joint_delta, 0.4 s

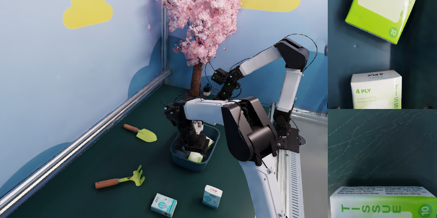R joints -11 95 52 -30 0 -2, 326 -371 23, 29 -6 -96, -18 -98 1, 65. L joints -32 122 97 -66 20 55, 307 39 55, -20 -28 -94, -98 -2 21, 76. Camera 157 611 651, 38 -74 -56, -89 -46 0

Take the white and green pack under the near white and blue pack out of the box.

R499504493528498500498 L489516450581496483499
